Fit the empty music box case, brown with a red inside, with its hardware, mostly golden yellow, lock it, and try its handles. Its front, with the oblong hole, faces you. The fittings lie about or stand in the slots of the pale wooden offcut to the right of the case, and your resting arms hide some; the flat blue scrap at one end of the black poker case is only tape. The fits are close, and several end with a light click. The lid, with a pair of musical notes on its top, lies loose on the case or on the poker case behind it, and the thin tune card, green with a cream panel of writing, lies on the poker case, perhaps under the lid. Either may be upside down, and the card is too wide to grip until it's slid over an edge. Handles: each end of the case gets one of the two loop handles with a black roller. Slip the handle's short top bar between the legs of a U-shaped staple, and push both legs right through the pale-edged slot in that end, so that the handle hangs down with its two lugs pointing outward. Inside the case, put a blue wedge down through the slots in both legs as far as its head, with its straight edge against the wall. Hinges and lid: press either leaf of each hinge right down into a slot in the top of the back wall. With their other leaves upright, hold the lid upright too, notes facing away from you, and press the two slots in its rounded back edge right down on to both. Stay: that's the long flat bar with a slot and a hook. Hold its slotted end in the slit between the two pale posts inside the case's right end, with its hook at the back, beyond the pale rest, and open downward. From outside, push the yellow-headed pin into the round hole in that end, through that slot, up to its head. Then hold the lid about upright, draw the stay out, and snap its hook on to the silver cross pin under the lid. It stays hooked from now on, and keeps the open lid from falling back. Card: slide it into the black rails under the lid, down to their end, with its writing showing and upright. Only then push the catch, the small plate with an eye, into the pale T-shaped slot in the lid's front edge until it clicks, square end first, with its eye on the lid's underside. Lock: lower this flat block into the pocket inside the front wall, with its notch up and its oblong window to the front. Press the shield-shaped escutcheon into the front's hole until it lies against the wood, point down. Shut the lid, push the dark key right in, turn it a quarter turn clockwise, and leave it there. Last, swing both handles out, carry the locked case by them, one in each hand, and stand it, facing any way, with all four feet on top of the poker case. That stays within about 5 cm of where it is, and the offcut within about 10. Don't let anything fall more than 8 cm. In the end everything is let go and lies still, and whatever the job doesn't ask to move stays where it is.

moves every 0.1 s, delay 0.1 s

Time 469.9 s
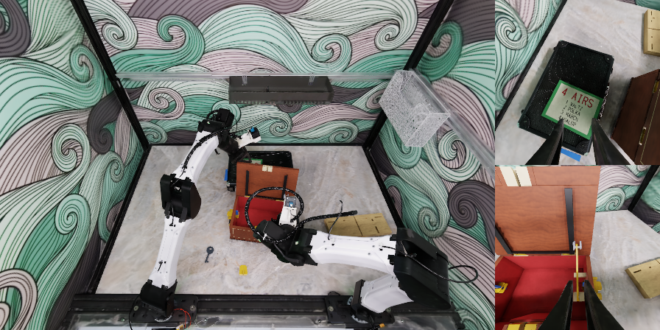C549 R534683351514544589599500484018 L503680410558579519534498406038

L507522514502489502500
L507516513504491501500
L507509513505492501500
L508501513507493500500
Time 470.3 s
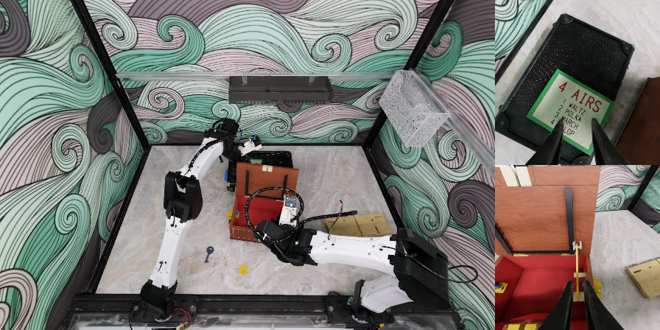C549 R534683351514544589599500484018 L502693411551584519543494410038

L509495512508494499500
L508497509507495499500
L507493508507497499500
L507488509508498498500
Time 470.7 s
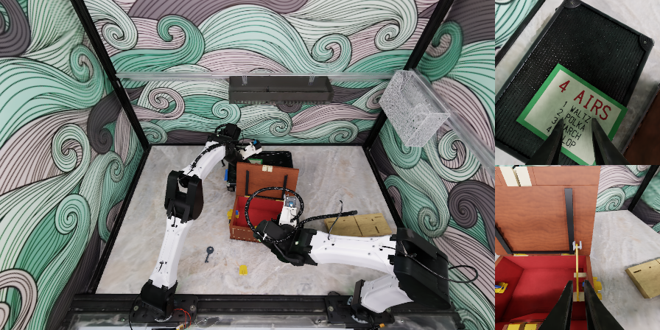C549 R534683351514544589599500484018 L503699412548585521547494412038

L508486509508498498500
L508489507507498498500
L507488506507498498500
L507487504506499498500
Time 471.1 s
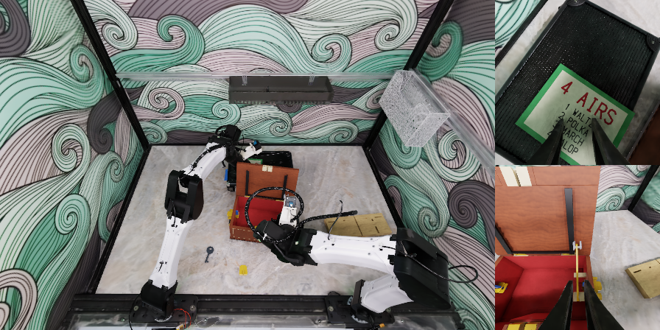C549 R534683351514544589599500484018 L503700413549584523549496413038

L506487503506499499500
L506487503505499499500
L506487502505499499500
L506487502505499499500
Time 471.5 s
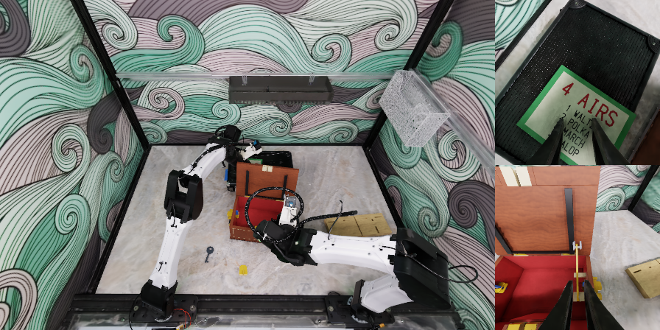C549 R534683351514544589599500484018 L503700414549584524549497413038

L506488502504500499500
L505488502504500499500
L503488503503500499500
L500489504503500499500
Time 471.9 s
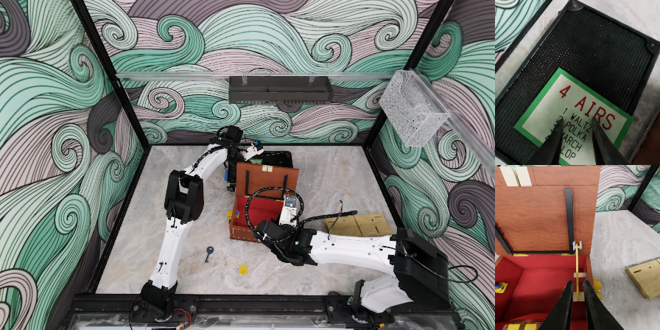C549 R534683351514544589599500484018 L505700413549584526549498413038

L499492503
L499495503
L499497502
L499498502
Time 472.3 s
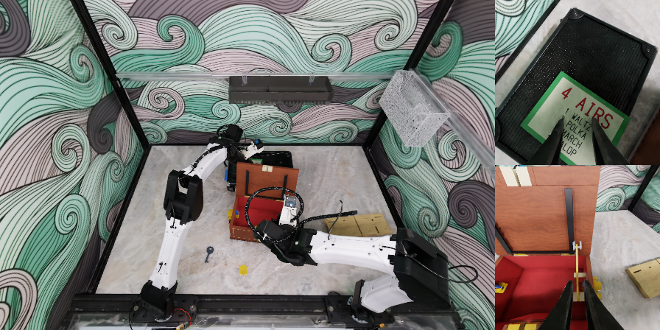C549 R534683351514544589599500484018 L505698414549583527549499413038

L500498502
L500498501
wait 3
L498505500
L495508500
L495510500
L495513499
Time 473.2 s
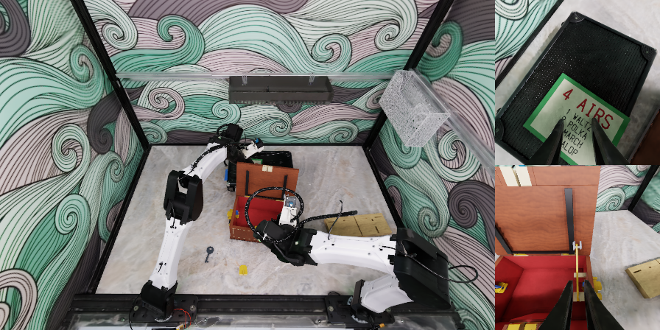C549 R534683351514544589599500484018 L505697414550582528549500413038

L494514499
L495513499
L496511500
L496511500
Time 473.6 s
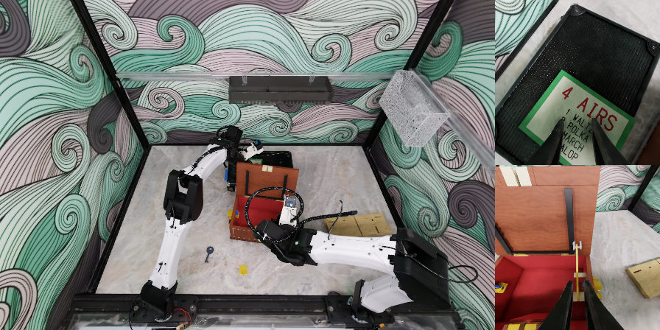C549 R534683351514544589599500484018 L505700414549583528549500413038

L497512499
L497510498
L496509498
L496509497
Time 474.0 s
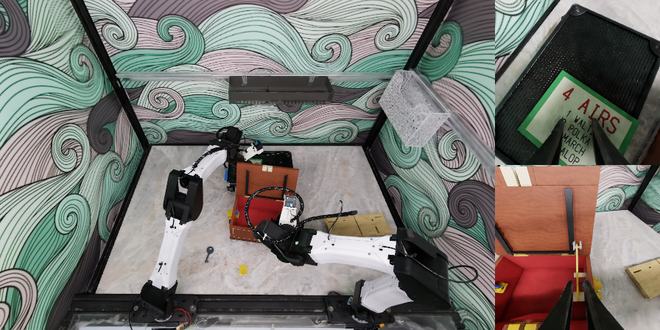C549 R534683351514544589599500484018 L505700415550582529549501413038

L496509497
L496509497
L496509497
L496509497
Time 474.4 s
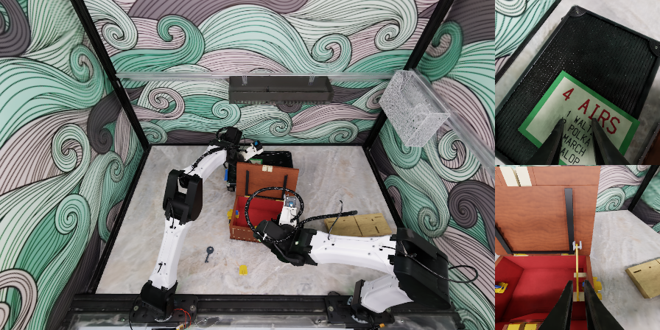C549 R534683351514544589599500484018 L505700415550581529549501413038

L496509497
L496509497498499502500
L496508497498499502500
L496508497498499502500
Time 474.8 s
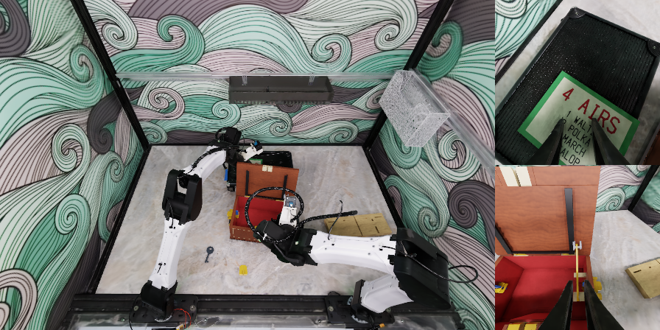C549 R534683351514544589599500484018 L505700415552581529548501412038

L496508497497499502500
L497508497497499502500
L497508497497499502500
L497507497497499502500
L497507498497499502500
L498506498498499502500
L498506498
L498506499
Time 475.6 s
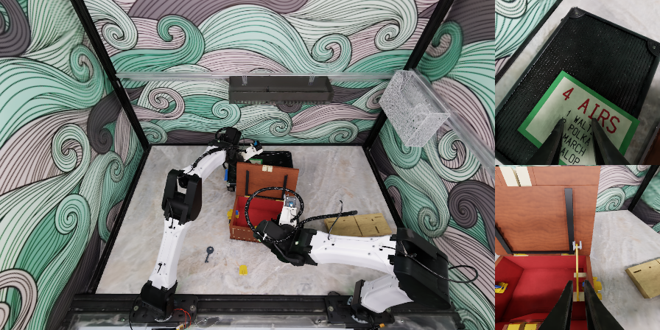C549 R534683351514544589599500484018 L505700415551581529548501412038

L498506499
L498506499
L499506499
L499505499
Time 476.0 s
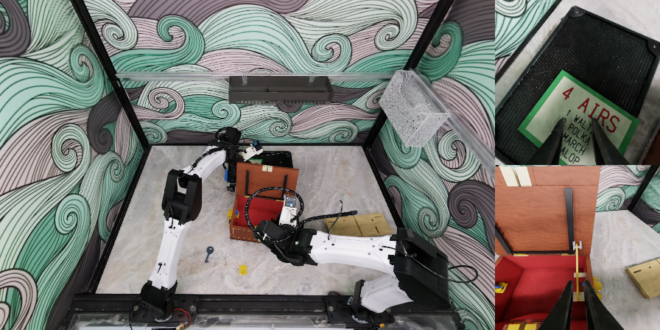C549 R534683351514544589599500484018 L504700414551581529548501413038

L499505499
L499505499
L499505499
L499505499
L499505499
L499505499
L499505499
L499505499
L499504499
L499504499
L499504499
L500503499
L499503499
L499503499
L495503500
L491503500
L487503500
L483503500
L480503500
L477503501
L477503501
L478503501
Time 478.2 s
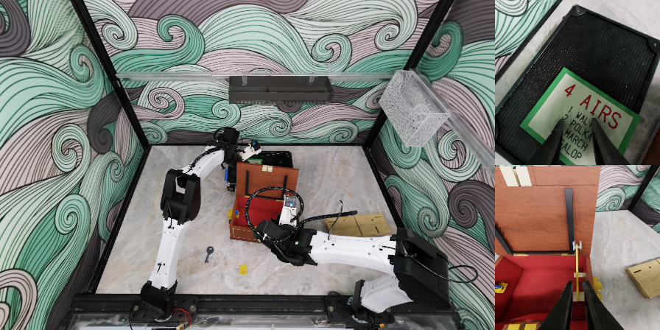C549 R534683351514544589599500484018 L503700415552581529548500412038

L478503500
L477504500
L480503500
L483503500
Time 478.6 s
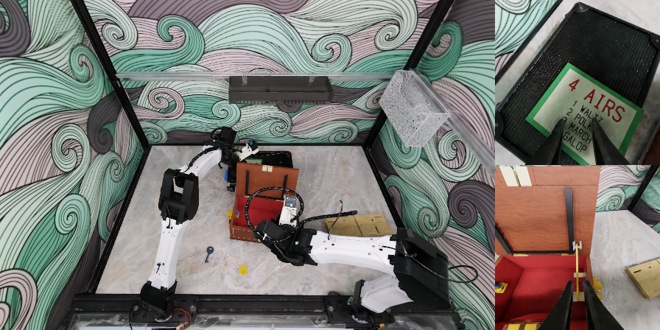C549 R534683351514544589599500484018 L500700415552581529548500412038

L485503499
L486503499
L486503499
L486503499
L486503499
L486503499
L486503499
L486503499
L486503499
L486503499
L486503499
L486503499
L486503499
L486503499
L486503499
L486503499
L482503499
L478503500
L474504500
L472504500
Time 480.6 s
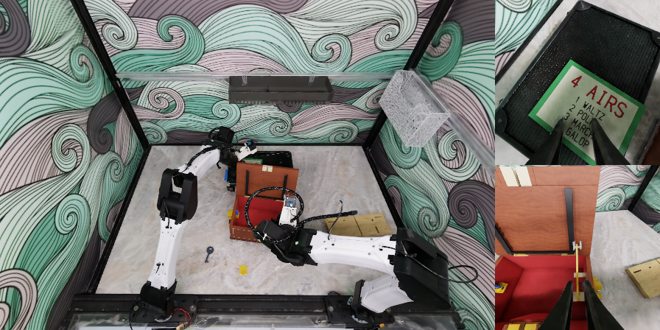C549 R534683351514544589599500484018 L498700415552581529548500412038

L473504500
L474504500
L477504500
L477503499
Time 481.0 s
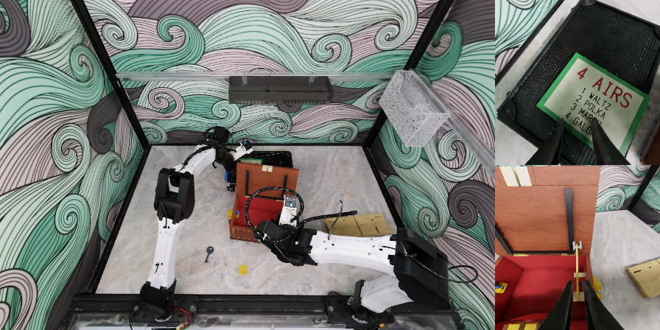C549 R534683351514544589599500484018 L494700416552580529548500412038

L477503499
L476504499
L479504499
L482504499499500503500
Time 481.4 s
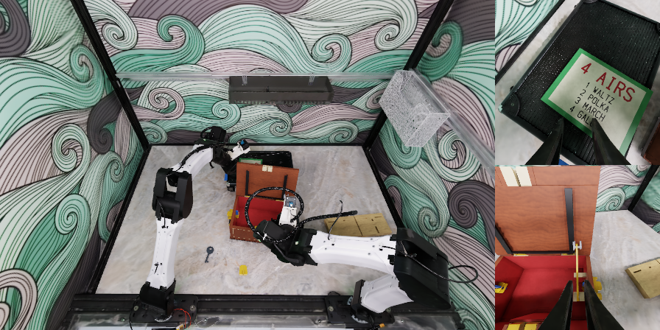C549 R534683351514544589599500484018 L492700416553580528549499413039

L485503499499500503500
L485503499
L486503499
L486503499
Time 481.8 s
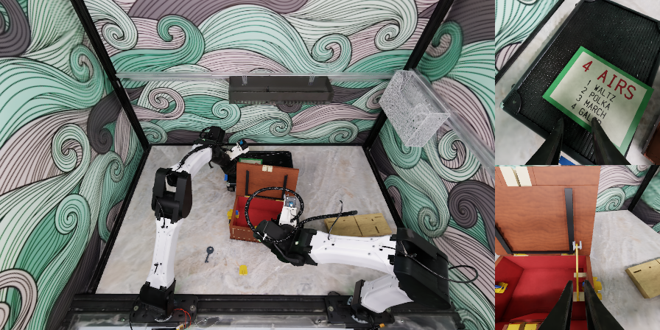C549 R534683351514544589599500484018 L491700416552580528549499413039

L487503499
L487503499
L487503499
L487503499
L487503499
L487503499
L487503499
L487503499
L487496499
L487490499
L486487499501505499511
L490484500503510495511
L495483501505515489509
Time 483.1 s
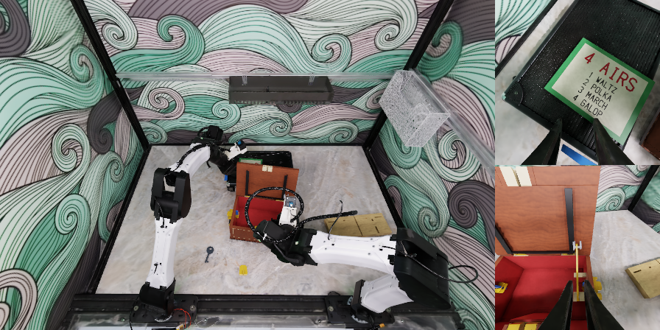C549 R534683351514544589599500484018 L487701415550583526549498413046

L503481503507518485500
L508481503509519482500
L511480504512520481500
L510483504513520481500
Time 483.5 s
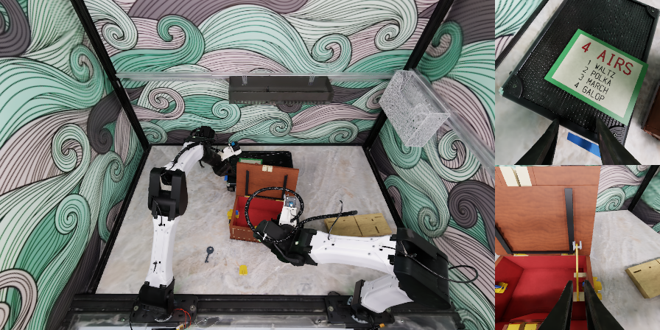C549 R534683351514544589599500484018 L483701414558579519539494408051

L511485504514519480500
L512485505512515484500
L512485505511511488500
L513486505510509491500
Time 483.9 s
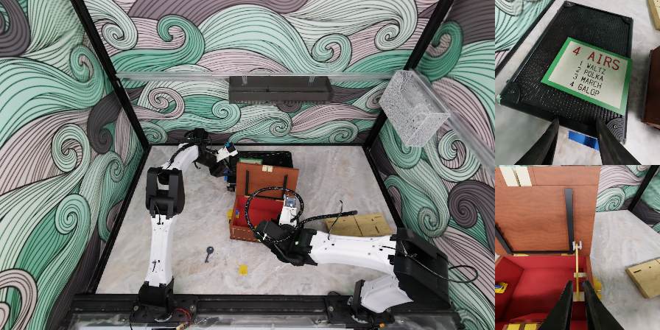C549 R534683351514544589599500484018 L482701414568571515528494404052

L512486506509507492500
L512486506509506492500
L512486506508505493500
L510487506507504493500
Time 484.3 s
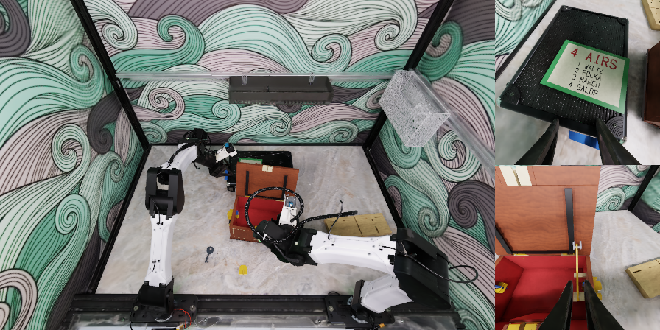C549 R534683351514544589599500484018 L482701414570570514525495403052

L510487506506504494500
L509487505505503495500
L508488503504502496500
L506489502503501497500
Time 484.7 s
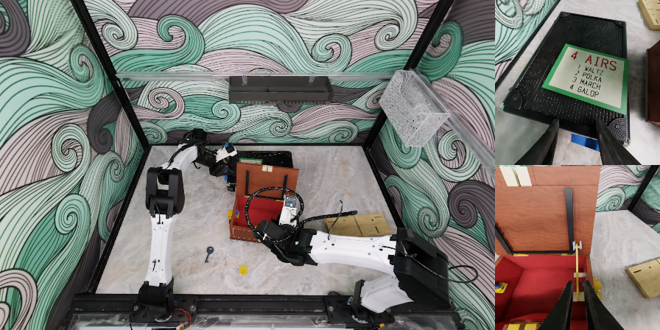C549 R534683351514544589599500484018 L483701415572567515522498403052

L505489502502500497500
L502490501
L500492501
L499493501
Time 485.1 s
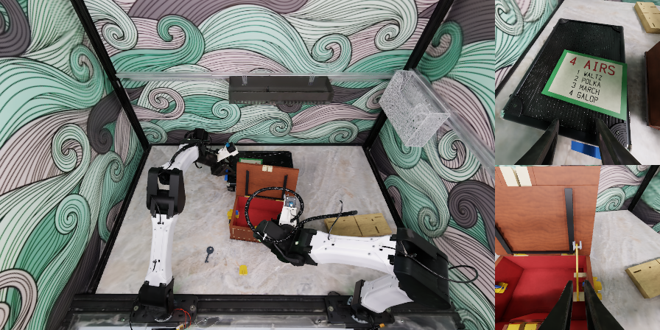C549 R534683351514544589599500484018 L485700415574565515521499402052

L498494501
L498494500
L498494500
L498494500
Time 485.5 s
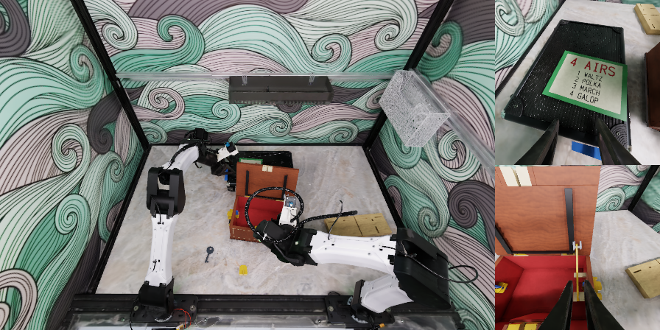C549 R534683351514544589599500484018 L485700415575565515521499402052

L499494500
L499494500
L499494500
L499494500
L500494500
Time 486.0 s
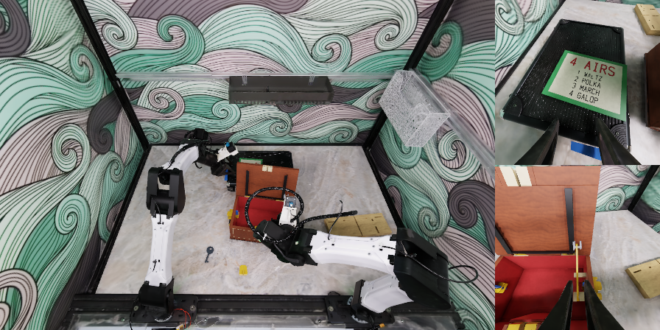C549 R534683351514544589599500484018 L485700415575565515522498402052

L500496500
hold
hold
L500502500
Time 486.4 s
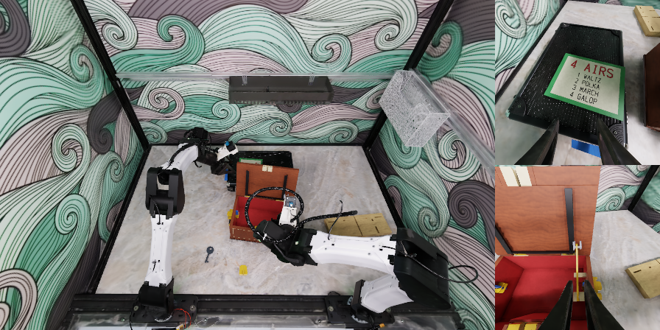C549 R534683351514544589599500484018 L485698415575565516522499402052

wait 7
L501504500
L503507499500501501500
L503507499
L502508500
L502510500
L503511500
L503511501
